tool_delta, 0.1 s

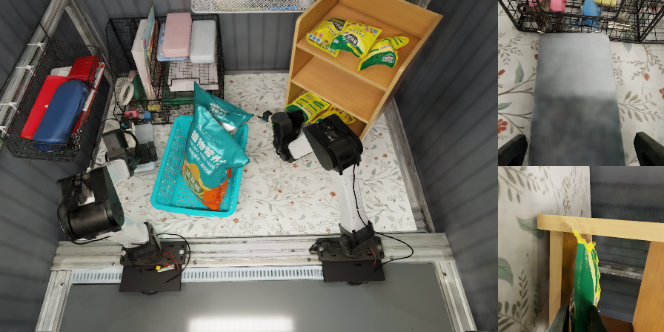R 176 894 686, 44 25 86, 10 -97 23, 14. L -405 885 532, -10 72 69, 99 -1 16, 89. Camera 936, -2 89 46, 100 2 0

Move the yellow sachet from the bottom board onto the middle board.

R500506492497500500486 L500500500500500500501
